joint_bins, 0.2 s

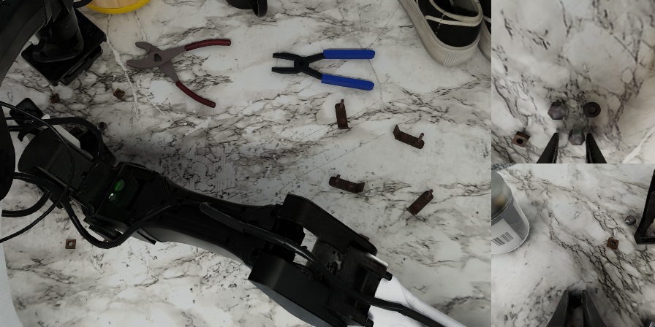R joints 65 156 127 -9 17 12, 333 301 15, 58 56 -59, 70 -72 1, 12. L joints -4 133 106 -61 -6 -54, 459 285 15, 6 10 -99, 76 -65 -2, 26. Camera -1 9 858, 35 2 -94, 1 -100 -1

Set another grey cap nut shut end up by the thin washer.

128 126 127 126 127 129 0 129 128 128 128 129 128 75
